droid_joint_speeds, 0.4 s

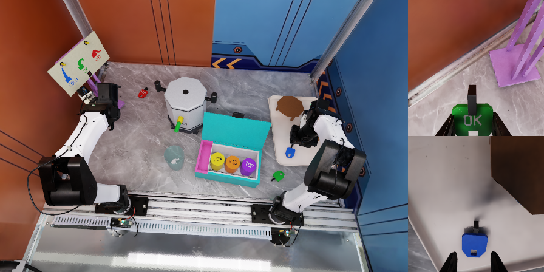R joints -18 94 63 -52 -1 -3, 296 -398 71, 14 -3 -99, -25 -97 0, 32. L joints 4 79 57 -37 -37 -38, 315 430 166, 37 63 -68, 82 -57 -9, 37. Camera -141 -9 913, 46 1 -89, 6 -100 2

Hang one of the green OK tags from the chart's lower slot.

[0.00, 0.00, 0.00, 0.00, 0.00, 0.00, 0.66, -0.25, 0.47, 0.47, 0.06, -0.45, -0.21, 0.64]
